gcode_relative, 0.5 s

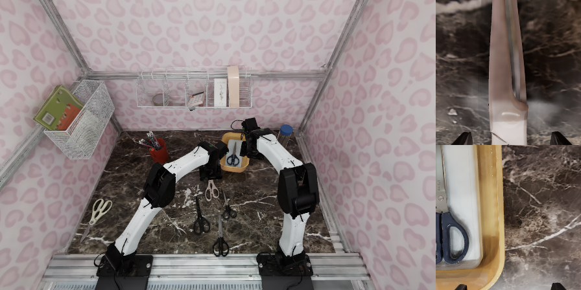R 443 -216 140, 37 -7 -93, -22 -97 -1, 56. L 372 -16 24, 0 1 -100, 11 -99 -1, 55. Camera -113 -59 885, 64 1 -77, 0 -100 -1

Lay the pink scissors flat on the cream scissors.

T1 G91 G1 X0.0 Y0.0 Z0.0 A0.0 B0.0 C0.0 S56.9
T2 G91 G1 X0.2 Y-0.2 Z-11.4 A0.0 B0.0 C0.0 S55.1
